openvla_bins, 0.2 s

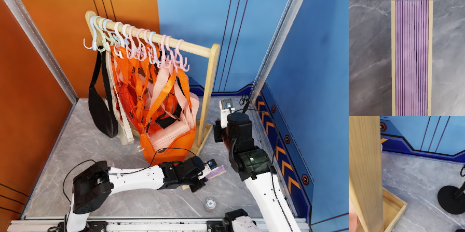R 183 18 691, 0 -42 91, 98 -17 -8, 33. L 130 272 810, 64 26 72, 37 72 -59, 24. Camera 873, -2 -63 -77

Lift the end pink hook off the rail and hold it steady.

100 110 114 145 134 132 87 148 130 134 127 129 131 40
